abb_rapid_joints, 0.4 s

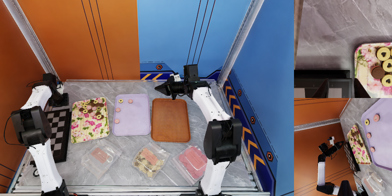R joints 7 108 95 -31 -56 58, 457 -114 258, 32 87 -38, -23 -32 -92, 0. L joints 15 130 113 -54 2 5, 504 435 75, 32 6 -94, 18 -98 0, 38. Camera -128 -62 881, 64 0 -77, 0 -100 -1
T_ROB_R: MoveAbsJ [6.6,108.1,95.2,-31.1,-55.8,58.3], vmax, fine, tool0;
T_ROB_R: g_MoveTo 0.0;
T_ROB_L: MoveAbsJ [14.9,130.1,113.0,-54.2,1.8,4.6], vmax, fine, tool0;
T_ROB_L: g_MoveTo 37.5;

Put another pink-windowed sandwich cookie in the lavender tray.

T_ROB_L: MoveAbsJ [1.3,122.9,101.0,-49.9,0.3,0.0], vmax, fine, tool0;
T_ROB_L: g_MoveTo 38.0;
